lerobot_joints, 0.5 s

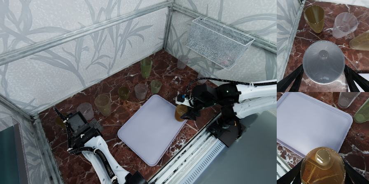R joints 43 53 28 -30 1 2, 184 -140 90, 43 37 -83, 65 -76 0, 82. L joints 5 85 58 -28 -3 -5, 377 347 128, 54 11 -83, 18 -98 -1, 95. Camera 46 284 759, 47 -37 -80, -61 -79 0
{"right_j1.pos": 43.1, "right_j2.pos": 53.4, "right_j3.pos": 28.3, "right_j4.pos": -30.2, "right_j5.pos": 1.5, "right_j6.pos": 1.8, "right_grip.pos": 86, "left_j1.pos": 5.4, "left_j2.pos": 85.5, "left_j3.pos": 57.8, "left_j4.pos": -28.1, "left_j5.pos": -3.2, "left_j6.pos": -4.5, "left_grip.pos": 100}

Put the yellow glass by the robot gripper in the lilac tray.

{"right_j1.pos": 43.0, "right_j2.pos": 53.8, "right_j3.pos": 28.4, "right_j4.pos": -29.6, "right_j5.pos": 1.5, "right_j6.pos": 1.9, "right_grip.pos": 84, "left_j1.pos": 5.8, "left_j2.pos": 91.1, "left_j3.pos": 59.8, "left_j4.pos": -23.1, "left_j5.pos": -3.0, "left_j6.pos": -4.1, "left_grip.pos": 100}
